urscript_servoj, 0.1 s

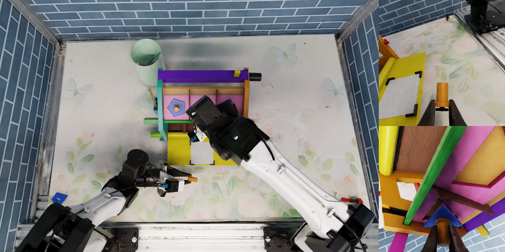R joints 44 106 99 -62 35 -79, 372 -86 212, 61 -22 -76, 75 48 45, 14. L joints -28 93 19 37 56 47, 191 43 73, -1 -94 -34, -96 10 -24, 18. Camera 154 18 868, 26 2 -97, -1 -100 -2
servoj([0.7746, 1.8556, 1.7325, -1.0833, 0.6184, -1.3786]) # right
rq_move(217) # right
servoj([-0.4900, 1.6248, 0.3359, 0.6446, 0.9828, 0.8183]) # left
rq_move(206) # left

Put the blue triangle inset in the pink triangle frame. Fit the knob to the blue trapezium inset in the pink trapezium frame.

servoj([0.7704, 1.8544, 1.7174, -1.0783, 0.6064, -1.3928]) # right
rq_move(255) # right
rq_move(255) # left
